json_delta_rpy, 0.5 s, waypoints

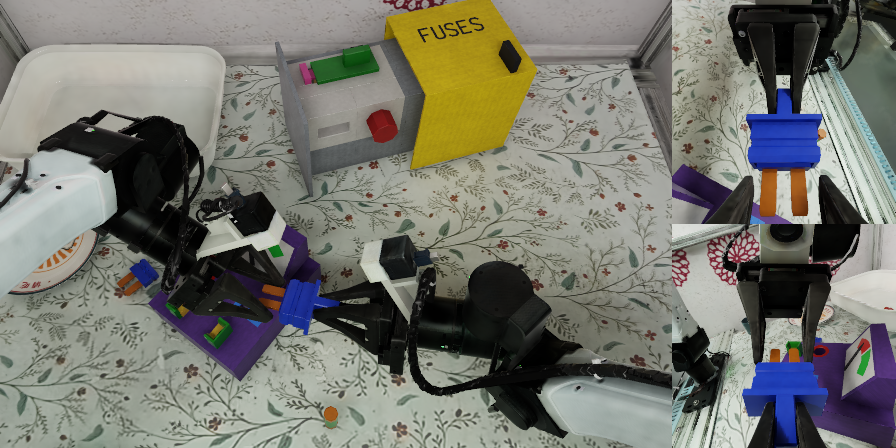R 212 10 164, 18 98 -10, 94 -21 -27, 12. L 227 80 167, -34 -78 -52, -93 21 29, 44. Camera 15 5 708, 49 -1 -87, -1 -100 0

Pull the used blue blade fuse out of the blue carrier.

{"right": {"rotation": {"roll": 0.3, "pitch": 0.0, "yaw": -0.2}, "grip": 0.00}, "left": {"position": {"x": 2.1, "y": -1.8, "z": 1.5}, "rotation": {"roll": -0.4, "pitch": -1.0, "yaw": 0.5}, "grip": 0.00}}
